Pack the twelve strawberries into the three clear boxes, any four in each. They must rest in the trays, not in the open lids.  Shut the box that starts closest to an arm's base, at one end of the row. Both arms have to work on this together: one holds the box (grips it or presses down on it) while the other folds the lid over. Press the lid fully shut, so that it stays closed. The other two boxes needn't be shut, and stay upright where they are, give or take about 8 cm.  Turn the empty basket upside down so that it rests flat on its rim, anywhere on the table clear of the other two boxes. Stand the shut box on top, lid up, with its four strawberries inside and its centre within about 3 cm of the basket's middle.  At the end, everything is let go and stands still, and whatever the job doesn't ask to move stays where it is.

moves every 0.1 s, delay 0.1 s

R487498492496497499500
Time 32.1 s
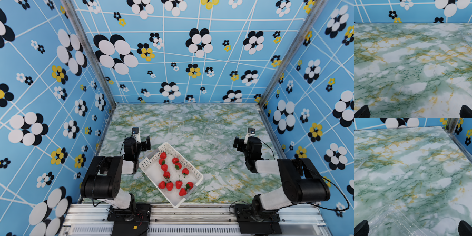C551 R597704375521547586598494479093 L439701378503539592600498498094

R474496485492493498500
R466493479490491497500
R464493476488490496500
R467497474485492495500
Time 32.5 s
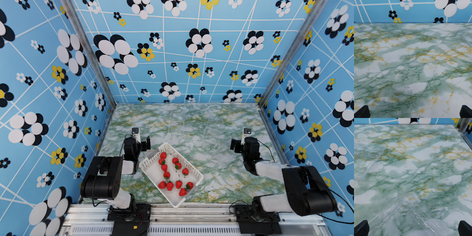C551 R589702371515551585599492488093 L439701378503539592600498498094

R469498475485493495500
R468496475485493495500
R469497473485493495500
R470496473485493494500
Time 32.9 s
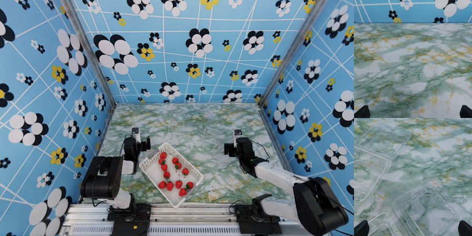C551 R576701364506562579599487502093 L439701378503539592600498498094

R471495473486494494500
R471493473486494494500
R472493473487494495500
R472492473487494495500
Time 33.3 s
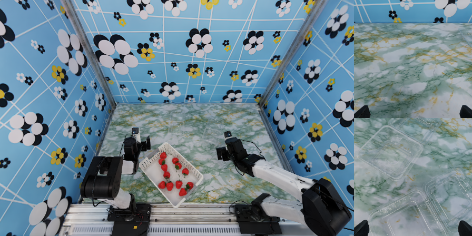C551 R563699357500572570597484516093 L439701378503539592600498498094

R472493473486494494500
R472495473486494494500
R472495473486494493500
R472496472486494493500
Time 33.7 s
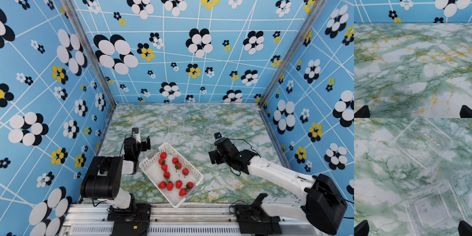C551 R551696349495580560594483529093 L439701378503539592600498498094

R472495473486494493500
R471495472486493494500
R471495470485492494500
R471495470485492495500
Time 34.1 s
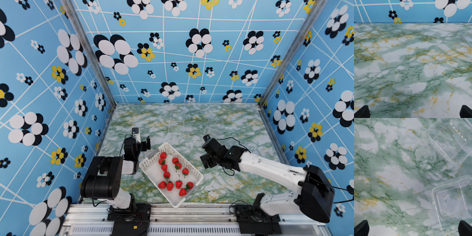C551 R539694342494587549590483541093 L439701378503539592600498498094

R470496470485492494495
R470498470485492494495
R471499470485491494494
R471500469485491494494
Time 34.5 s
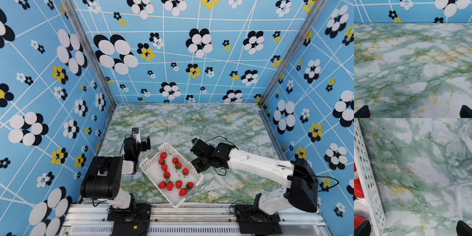C551 R527693335493593537584485553088 L439701378503539592600498498094

R470500469485491494494
R470500469485491494494
R470501468485491493494
R472502468485490493494
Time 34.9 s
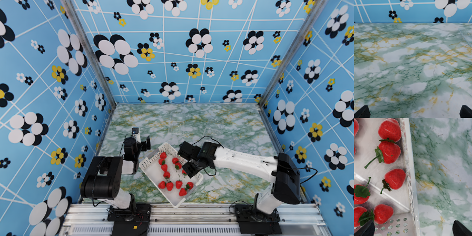C551 R515693327493597524577490563080 L439701378503539592600498498094

R474503470486491493494
R486503477489493494494
R490504480490494494494
R492503482491494494494
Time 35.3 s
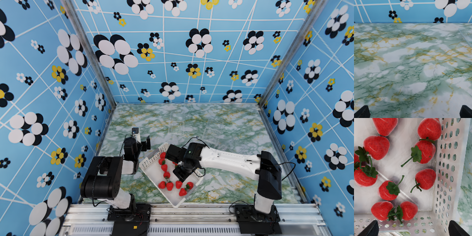C551 R505694321494599513571495570072 L439701378503539592600498498094

R489504482492493495494
R490504483493493495494
R494503485494494495494
R496502487494495496494
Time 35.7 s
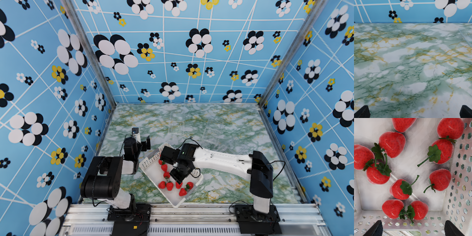C551 R500696318495600507568498573063 L439701378503539592600498498094

R497502488495496496495
R497502488495496496500
R496502489495495496500
R497502489496495496500
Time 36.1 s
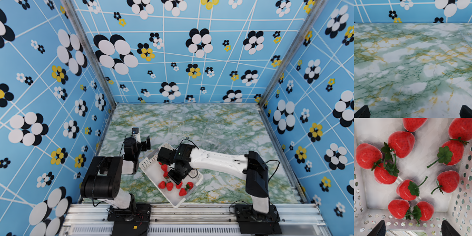C551 R497696316496600504566500575058 L439701378503539592600498498094

R500501491497496496500
R503501492497497496500
R504500494498498496500
R504500495498498496500
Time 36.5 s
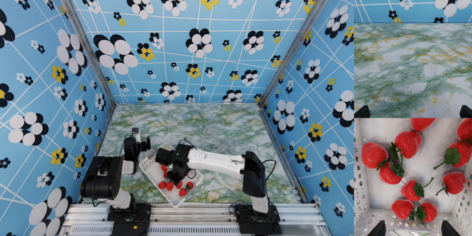C551 R496697315497600502565501576058 L439701378503539592600498498094

R503500495498498497500
R503500495498498497500
R503501495498498497500
R503500496499498498500
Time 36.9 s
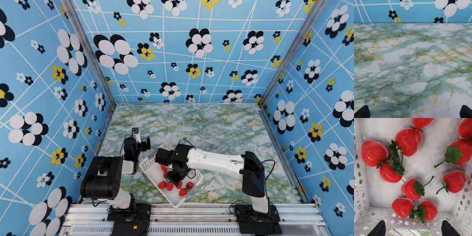C551 R496697314498600501565501576058 L439701378503539592600498498094

R502500498
hold
hold
hold
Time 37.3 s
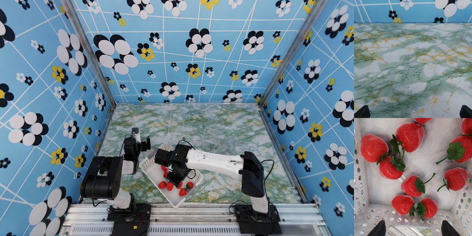C551 R497697313500600500563500577058 L439701378503539592600498498094

hold
R500515499500500500506
R500530498500500500506
R501539497
R498544498
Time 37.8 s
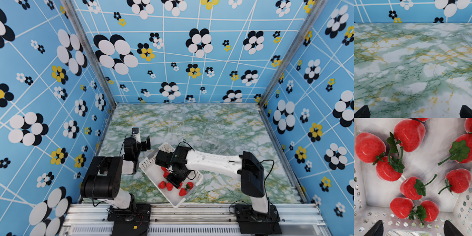C551 R498700313500600500563500578063 L439701378503539592600498498094

R494545500
R493540501501500503500
R493534501501500503500
R493523502501500503500
